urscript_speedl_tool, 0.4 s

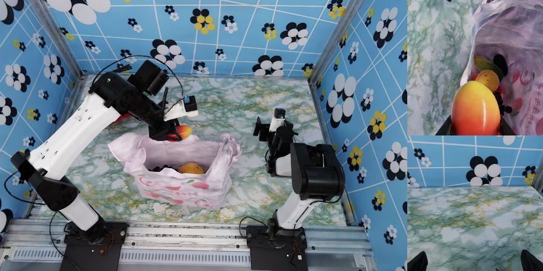R 278 796 554, 5 24 97, 100 0 -5, 92. L -70 610 379, 53 85 3, 18 -8 -98, 41. Camera 900, 1 86 52, 100 -1 0

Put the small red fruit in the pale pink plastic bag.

speedl(in_tool([0.000, 0.000, 0.000, 0.00, 0.00, 0.00]), a=5) # right
rq_move(0) # right
speedl(in_tool([0.002, 0.014, 0.011, -0.01, -0.02, 0.03]), a=5) # left
rq_move(156) # left
